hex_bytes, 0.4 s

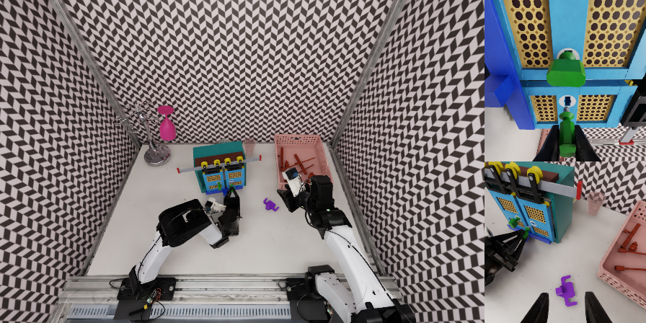R 148 670 414, -50 50 71, 81 0 58, 36. L -55 791 488, -3 0 100, 0 -100 0, 12. Camera 878, -1 77 64, 100 1 0

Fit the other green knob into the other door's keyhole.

8008008008008008009D180281885780181C802FFF
